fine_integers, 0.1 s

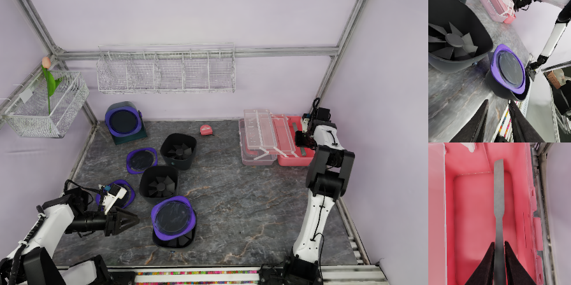R 542 -464 55, 49 1 -87, -8 -100 -5, 13. L 167 207 124, 21 -85 -48, -59 -50 64, 30. Camera -121 -59 855, 64 -1 -77, -2 -100 -1
54167,-46435,5518,-30069,1343,-7852,1274,16665,20685,12385,20548,-5503,6039,2950

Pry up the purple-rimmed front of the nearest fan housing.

53692,-46117,4033,-30114,1201,-7485,0,16667,20677,12396,20539,-5497,6040,2952
